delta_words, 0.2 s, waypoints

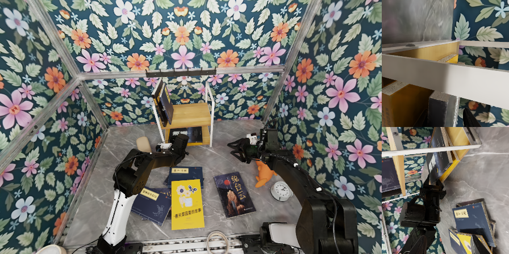R 185 621 461, -69 50 52, 40 86 -30, 44. L -113 746 631, -23 39 89, -10 -92 38, 35. Camera 821, -1 71 70, 100 2 0

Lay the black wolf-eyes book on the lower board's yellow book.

R right 0 open 1 L down 10 near 27 tipnear 8 cw 3 tipleft 1 open 1
